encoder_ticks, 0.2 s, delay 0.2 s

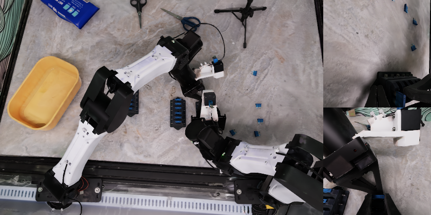R joints 57 90 20 31 49 30, 269 -117 52, 91 2 -41, 4 -100 4, 17. L joints -41 145 118 -58 44 28, 299 -115 19, -40 -57 -72, -82 -12 56, 0. Camera -2 -5 845, 31 3 -95, 1 -100 -3
2701,3076,2270,2399,2606,2391,17,1580,3696,3389,1391,2551,2372,0

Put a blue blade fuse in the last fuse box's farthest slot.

2698,3096,2268,2444,2615,2394,31,1584,3713,3372,1392,2517,2373,0
